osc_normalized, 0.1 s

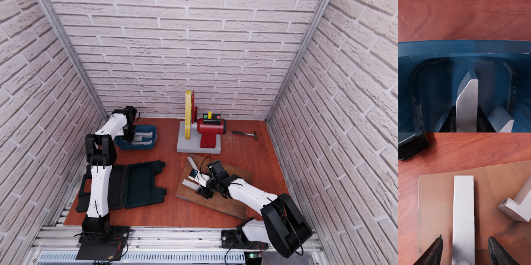R 215 -104 55, 22 55 -81, 93 -37 0, 52. L 514 339 32, 10 23 -97, 99 10 13, 19. Camera -132 -80 887, 65 -1 -76, 2 -100 3

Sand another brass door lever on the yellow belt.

[-0.001, 0.003, 0.002, 0.000, 0.000, 0.000, -0.16, 0.000, 0.000, 0.002, 0.000, 0.000, 0.000, 1.00]
